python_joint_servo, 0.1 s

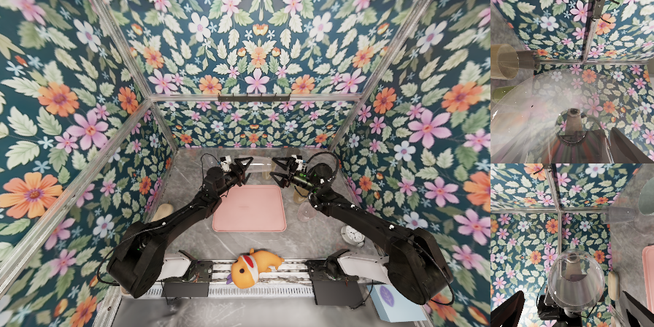R joints 23 77 43 34 -34 91, 343 -62 297, 55 84 -2, -2 -1 -100, 92. L joints -28 80 44 37 20 -91, 361 41 289, 66 -75 -1, 1 -1 100, 78. Camera -46 64 803, 63 0 -78, -1 -100 0
right.servo_j([0.396, 1.337, 0.751, 0.585, -0.600, 1.587])
right.gripper.move(0.092)
left.servo_j([-0.497, 1.404, 0.764, 0.652, 0.343, -1.587])
left.gripper.move(0.078)

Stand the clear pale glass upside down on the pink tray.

right.servo_j([0.468, 1.471, 0.853, 0.621, -0.526, 1.581])
right.gripper.move(0.093)
left.servo_j([-0.497, 1.404, 0.764, 0.650, 0.343, -1.587])
left.gripper.move(0.065)
